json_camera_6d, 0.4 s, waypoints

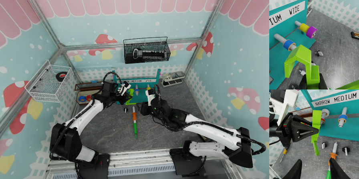R 39 94 666, -60 -22 77, 79 -1 61, 47. L -34 52 758, 76 3 65, 55 50 -67, 16. Camera 852, -1 -64 -77
{"right": {"position": [0.039, 0.094, 0.666], "rotation": [0.123, -0.976, -0.181, 0.793, -0.013, 0.609], "gripper": 0.047}, "left": {"position": [-0.034, 0.052, 0.758], "rotation": [0.342, -0.866, -0.366, 0.554, 0.500, -0.666], "gripper": 0.016}}

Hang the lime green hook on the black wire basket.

{"right": {"position": [0.038, 0.095, 0.668], "rotation": [0.119, -0.977, -0.177, 0.796, -0.012, 0.605], "gripper": 0.048}, "left": {"position": [-0.029, 0.036, 0.740], "rotation": [0.305, -0.847, -0.434, 0.531, 0.530, -0.661], "gripper": 0.000}}
